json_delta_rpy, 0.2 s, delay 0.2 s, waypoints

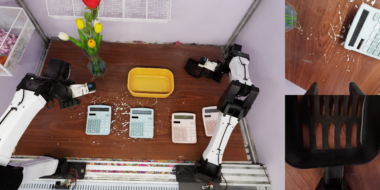R 523 -425 16, 26 24 -94, 88 -46 12, 23. L 285 248 175, 30 -4 -95, -91 -31 -27, 45. Camera -19 -35 840, 44 -1 -90, 2 -100 2

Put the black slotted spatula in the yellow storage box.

{"right": {"position": {"x": 0.7, "y": 2.6, "z": 21.4}, "rotation": {"roll": 0.1, "pitch": 0.1, "yaw": -0.1}, "grip": 0.00}, "left": {"position": {"x": 8.1, "y": 15.7, "z": 15.0}, "rotation": {"roll": 2.9, "pitch": -5.7, "yaw": -0.1}, "grip": 0.50}}
